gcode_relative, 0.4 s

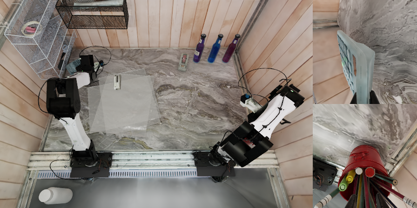R 129 -454 167, 1 1 -100, 45 -89 0, 23. L 496 414 80, 60 53 -60, -45 -39 -80, 14. Camera -165 -12 924, 46 -1 -89, -1 -100 0

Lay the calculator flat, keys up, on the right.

T1 G91 G1 X0.0 Y0.0 Z0.0 A0.0 B0.0 C0.0 S21.8
T2 G91 G1 X-2.9 Y-12.8 Z3.9 A0.1 B0.0 C-2.3 S0.0
